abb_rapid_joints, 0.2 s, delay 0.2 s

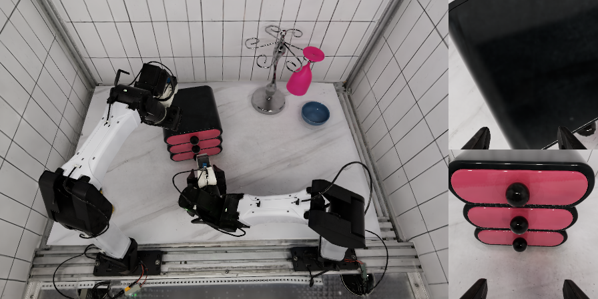R joints 74 103 60 0 54 38, 249 70 140, 90 19 -39, 20 -98 -1, 65. L joints -18 96 94 -60 0 -1, 390 174 223, 44 -15 -89, -32 -95 0, 59. Camera -109 22 884, 50 -2 -86, -3 -100 1
T_ROB_R: MoveAbsJ [73.8,103.5,60.2,0.4,54.3,37.6], vmax, fine, tool0;
T_ROB_R: g_MoveTo 65.1;
T_ROB_L: MoveAbsJ [-18.4,95.8,94.5,-60.3,0.2,-0.5], vmax, fine, tool0;
T_ROB_L: g_MoveTo 59.2;

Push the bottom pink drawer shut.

T_ROB_R: MoveAbsJ [74.8,99.9,60.9,-7.7,55.0,40.1], vmax, fine, tool0;
T_ROB_R: g_MoveTo 66.2;
T_ROB_L: MoveAbsJ [-18.5,93.8,95.0,-56.4,-0.1,-0.6], vmax, fine, tool0;
T_ROB_L: g_MoveTo 59.7;
